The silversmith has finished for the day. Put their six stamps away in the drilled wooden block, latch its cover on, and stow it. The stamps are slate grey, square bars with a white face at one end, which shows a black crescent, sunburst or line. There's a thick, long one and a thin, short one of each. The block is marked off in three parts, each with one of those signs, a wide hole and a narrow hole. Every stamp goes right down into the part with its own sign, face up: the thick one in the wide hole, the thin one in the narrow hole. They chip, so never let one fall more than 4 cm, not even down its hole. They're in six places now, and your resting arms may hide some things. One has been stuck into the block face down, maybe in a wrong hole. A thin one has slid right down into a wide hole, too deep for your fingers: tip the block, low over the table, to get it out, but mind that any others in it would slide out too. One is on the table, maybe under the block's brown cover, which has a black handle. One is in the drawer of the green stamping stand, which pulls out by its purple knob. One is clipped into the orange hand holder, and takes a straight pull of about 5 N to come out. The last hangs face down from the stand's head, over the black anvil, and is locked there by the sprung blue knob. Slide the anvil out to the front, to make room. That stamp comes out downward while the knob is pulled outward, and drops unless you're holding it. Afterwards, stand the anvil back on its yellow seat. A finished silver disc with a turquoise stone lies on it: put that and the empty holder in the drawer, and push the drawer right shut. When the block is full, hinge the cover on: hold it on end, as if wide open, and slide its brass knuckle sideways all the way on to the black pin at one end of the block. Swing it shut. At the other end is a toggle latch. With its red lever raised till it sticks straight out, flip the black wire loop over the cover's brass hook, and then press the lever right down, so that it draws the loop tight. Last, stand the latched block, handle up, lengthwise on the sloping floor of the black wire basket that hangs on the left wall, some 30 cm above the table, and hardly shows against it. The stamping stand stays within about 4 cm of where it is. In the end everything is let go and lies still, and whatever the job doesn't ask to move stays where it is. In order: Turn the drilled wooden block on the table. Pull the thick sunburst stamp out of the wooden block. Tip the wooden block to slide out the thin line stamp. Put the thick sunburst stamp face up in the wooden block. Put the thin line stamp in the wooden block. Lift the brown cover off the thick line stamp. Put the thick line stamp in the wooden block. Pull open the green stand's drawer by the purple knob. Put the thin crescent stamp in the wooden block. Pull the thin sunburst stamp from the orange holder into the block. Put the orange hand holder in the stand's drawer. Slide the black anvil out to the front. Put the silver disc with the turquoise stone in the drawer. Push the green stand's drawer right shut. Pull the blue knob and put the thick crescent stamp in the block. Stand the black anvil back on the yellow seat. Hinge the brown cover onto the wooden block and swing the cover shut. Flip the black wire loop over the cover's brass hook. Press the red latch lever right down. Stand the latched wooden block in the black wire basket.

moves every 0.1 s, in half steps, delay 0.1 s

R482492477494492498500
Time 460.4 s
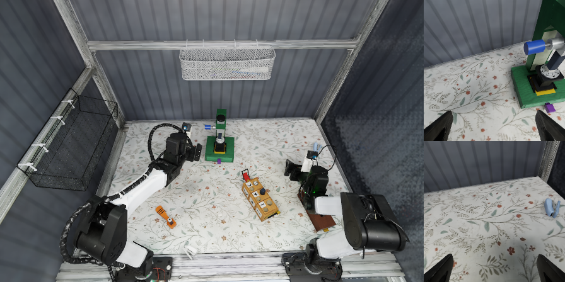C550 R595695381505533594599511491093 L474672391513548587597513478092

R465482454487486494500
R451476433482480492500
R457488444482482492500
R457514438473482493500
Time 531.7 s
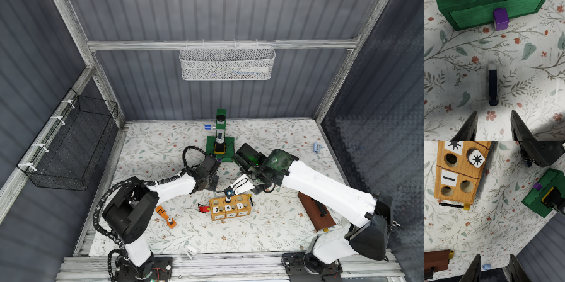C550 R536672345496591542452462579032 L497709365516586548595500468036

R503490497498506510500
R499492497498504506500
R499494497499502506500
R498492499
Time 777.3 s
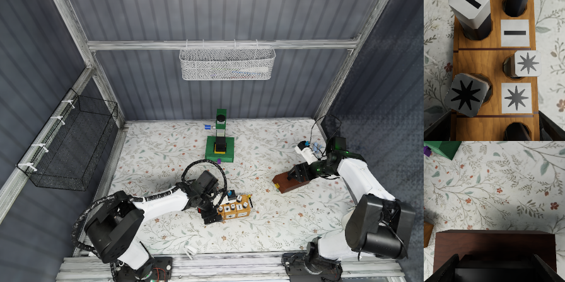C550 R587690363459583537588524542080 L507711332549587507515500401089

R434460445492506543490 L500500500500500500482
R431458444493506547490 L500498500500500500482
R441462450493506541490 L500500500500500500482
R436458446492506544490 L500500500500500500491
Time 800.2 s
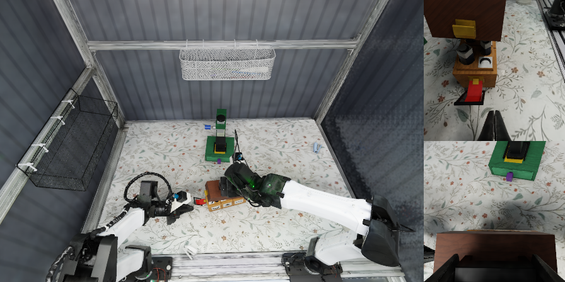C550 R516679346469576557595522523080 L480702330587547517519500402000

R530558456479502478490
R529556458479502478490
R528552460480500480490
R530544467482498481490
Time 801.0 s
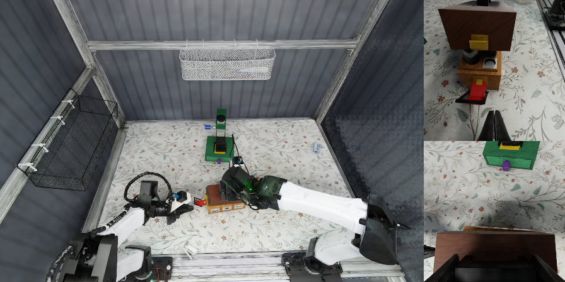C550 R516683343473580554596521518080 L480702330587547516519500402000

R522520485495496487490
R517510492498498490490
R515508496500498491490
R515508496500498491490
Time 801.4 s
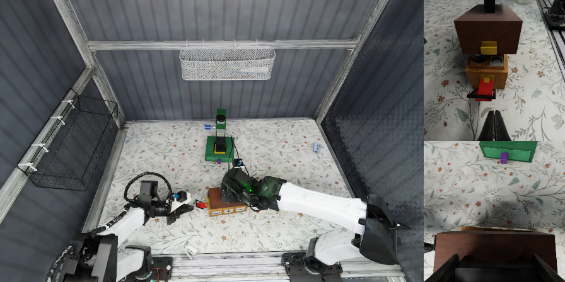C550 R517684341474582551596519519080 L480702330587547516519500402000

R515508496500498491490
R512506497500498491490
R512506497499498493490
R512506497499498493490
R512506497499498493490
R512506498499500493490
R510506498
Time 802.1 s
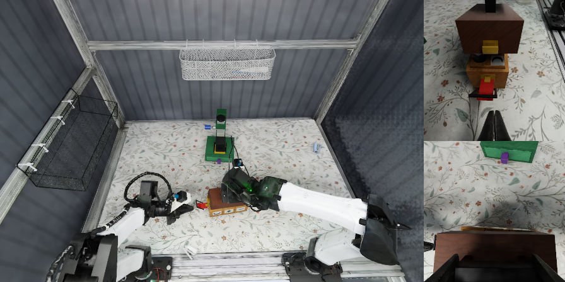C550 R518684341474582551596519520080 L480702330587547516519500402000

R510508498
R509506500
R509506500
R509506500
R509506500
R509506500
R509506500
R507506499
R507506499
R507506499
R507506499
R507506499
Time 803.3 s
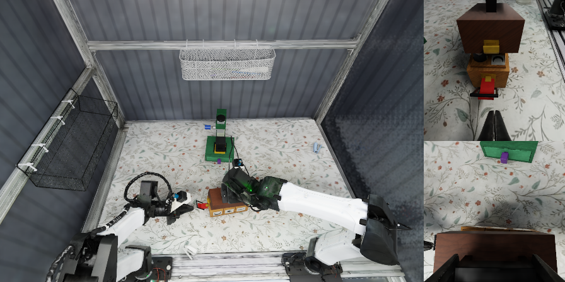C550 R518684341474582551596518520080 L480702330587547516519500402000

R507506499
R506506501
R506506501
R506506501
R503504503501504498490
R499500506500508500490
R499500506500508500490
R499500506500508500490
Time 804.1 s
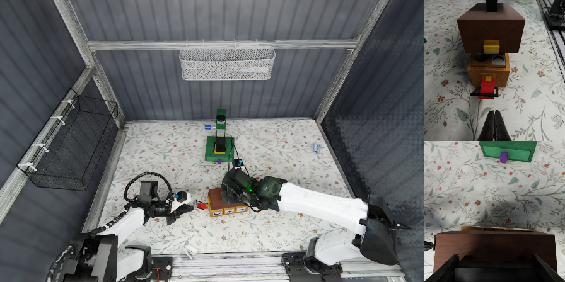C550 R518684341474582551596518519080 L480702330587547516519500402000

R493510506502506490490
R488516503504506480490
R489518504504506480490
R491524505503506482490
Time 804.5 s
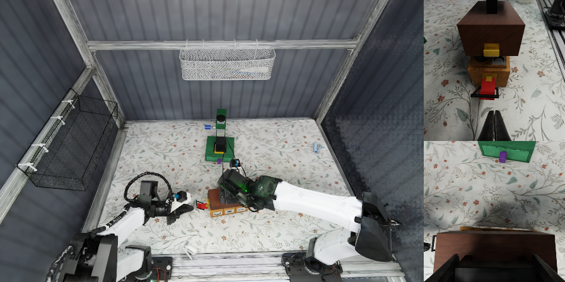C550 R517686340482584551598509519080 L480702330587547516519500402000

R478498510506508496490
R468496514506508502490
R471498516507508503490
R474506515509508500490
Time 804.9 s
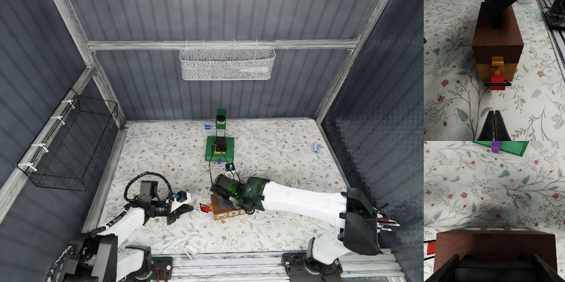C550 R518688339492585552598496520080 L480702330587547516519500402000

R472512514508508497490
R472514514505508498490
R478518516506508502490
R482520516504508506490
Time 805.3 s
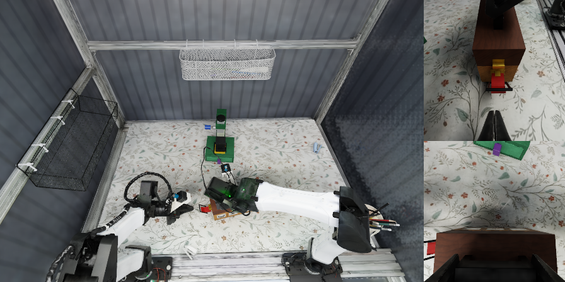C550 R516687338497584554597491521080 L480702330587547516519500402000

R482520516503508508490
R482520516503508508490
R484520517503508508490
R482520516503508508490
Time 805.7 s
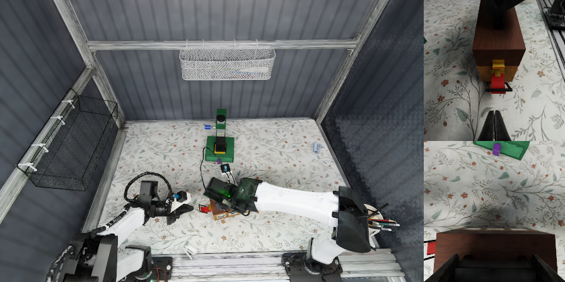C550 R516687338497584554597490520080 L480702330587547516519500402000

R482520516503506508490
R482520516503506508490
R482520516504506506490
R482520516504506506490
R482520516503506508490
R483520519503506508490
R484520517503506508490
R495520517502506512490
R506518516500504515490
R506518516500504515490
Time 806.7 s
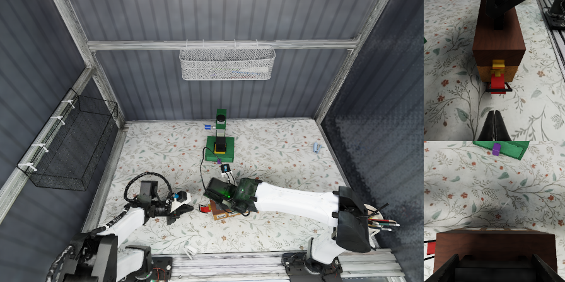C550 R516687338497584554598491520080 L480702330587547516519500402000

R510516513497504516490
R510512513497502512490
R513510510497500512490
R513508510498498510490
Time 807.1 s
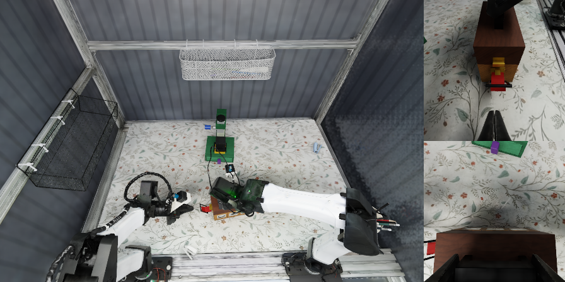C550 R518688338493584553598497519080 L480702330587547516519500402000

R513512506498498506490
R512514503495498502490
R511516500
R511516500
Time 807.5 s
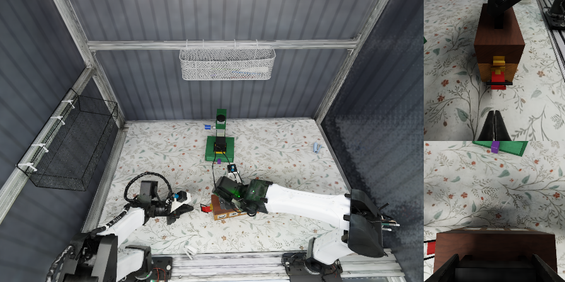C550 R519689338490584553598499520080 L480702330587547516519500402000

R511516500
R511516500
R511516500494500498490
R509516500494500498490
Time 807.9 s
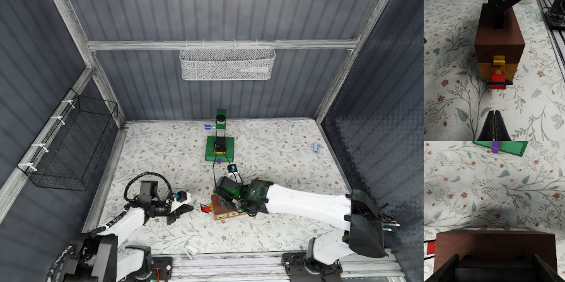C550 R519689338490584553598499520080 L480702330587547516519500402000

R509514500494502499490
R509514500494502499490
R509514500494502499490
R509516500494502498490
R509514500494502499490
R509514500494502499490
R509514500494502499490
R509516500494502499490
R509514500494502499490 L524488495503500488500
R509514500494502499490 L545478491504502476500
R509514500494502499490 L559478495505502478500
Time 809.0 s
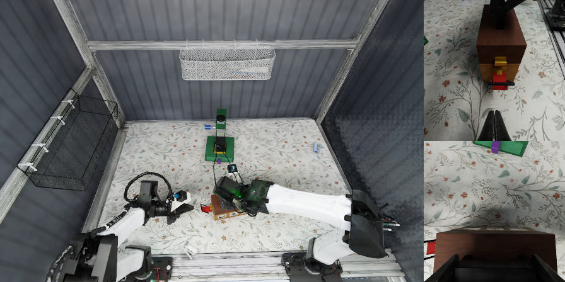C550 R519689338489584553598499520080 L481702330587546517519500402000

R509514500494502499490 L560478502503500482500
R509516500494502499490 L543476512506498487500
R509514500494502499490 L533484514503494493500
R509514500494502499490 L529488513502494496500
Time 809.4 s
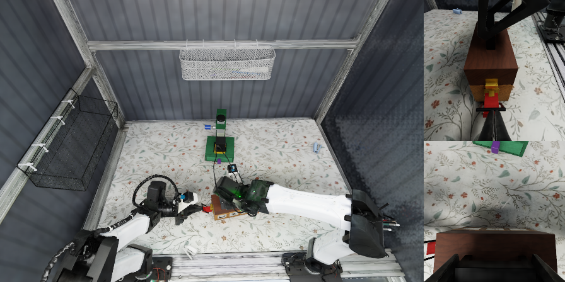C550 R519689338489584553598499520080 L489700329591539516517500401000

R509514500494502499490 L529492508
R509514500494502499490 L520494509
R509514500494502499490 L518494510
R509514500494502499490 L518492510
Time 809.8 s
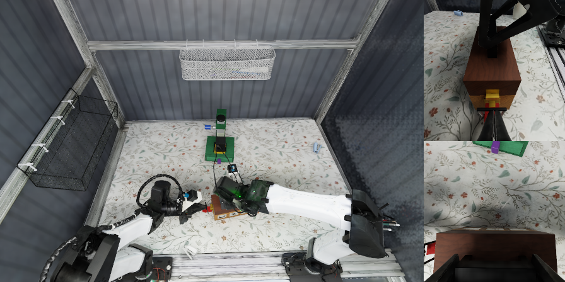C550 R519689338489584553598499520080 L492699330591539516518499402000

R509514500494502499490 L522490510
R509514500494502499490 L522488510
R509514500494502499490 L523486512
R509516500494502499490 L519486511505498498500
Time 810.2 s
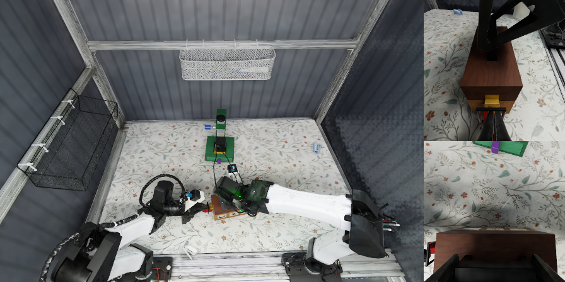C550 R519689338489584553598499520080 L494700330591539516518498402000

R509514500494502499490 L513488510505498498500
R509514500494502499490 L509488510505498498500
R509516500494502499490 L508490508505498498500
R509516500494502499490 L508490508506500496500
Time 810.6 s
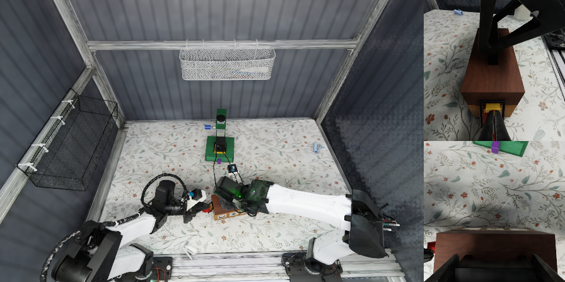C550 R519689338489584553598499520080 L496699330590539517519498402000

R509514500494502499490 L507490505
R509516500494502499490 L505492504
R509514500494502499490 L504492502
R509514500494502499490 L502496501
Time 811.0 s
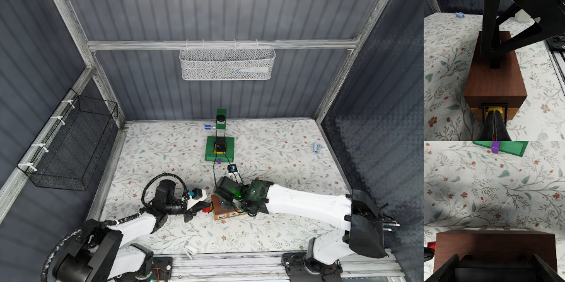C550 R519689338489584553598499520080 L497698331591538518519500402000

R509516500494502499490
R509516500494502499490
R509514500494502499490
R509514500494502499490
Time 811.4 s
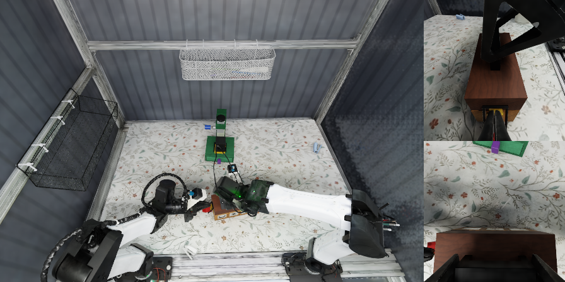C550 R519689338489584553598499520080 L497698331591537518519501402000

R509514500494502499490
R509514500494502499490 L476504496496498509500
R509514500494502499490 L457508492495498517500
R509514500494502499490 L446508490495498522500
R509514500494502499490 L460512487495500517500
R509516500494502499490 L465526476488504517500
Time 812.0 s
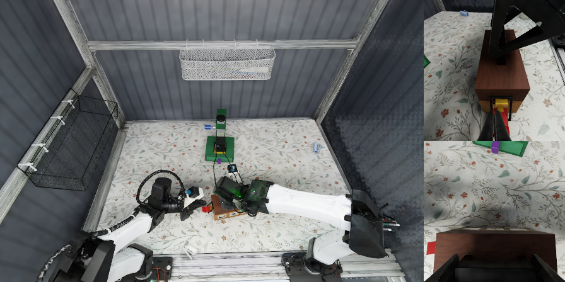C550 R519689338489584553598499520080 L492696333588542521522503402000

R509514500494502499490 L467530475488504517500
R509514500494502499490 L467522481492502514500
R509514500494502499490 L472514484495504511500
R509514500494502499490 L477512483495504511500
